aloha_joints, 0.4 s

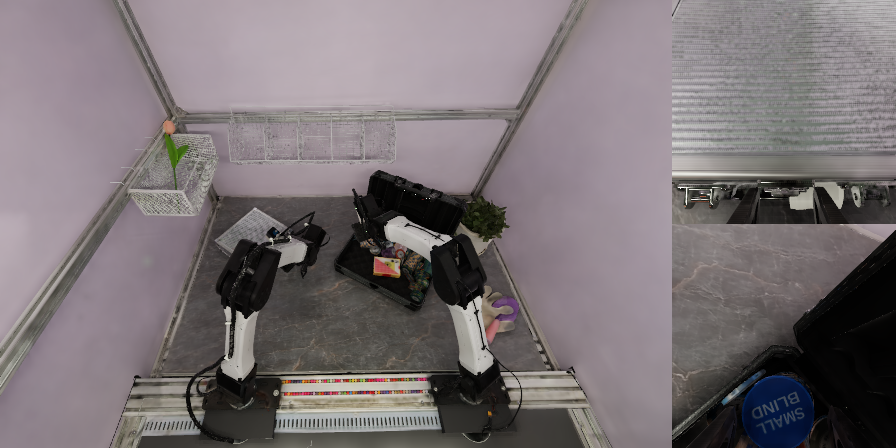R joints 30 127 100 -29 15 4, 504 -63 84, 59 5 -80, 30 -94 16, 57. L joints -25 120 73 -29 -50 -71, 425 251 43, 46 63 -63, 80 -59 -1, 35. Camera -118 56 879, 63 -1 -78, -2 -100 0
[-0.435, 2.091, 1.280, -0.510, -0.877, -1.245, 0.38, 0.532, 2.218, 1.748, -0.508, 0.258, 0.076, 0.62]

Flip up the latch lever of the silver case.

[-0.450, 2.096, 1.278, -0.506, -0.930, -1.269, 0.39, 0.528, 2.253, 1.753, -0.504, 0.252, 0.076, 0.63]
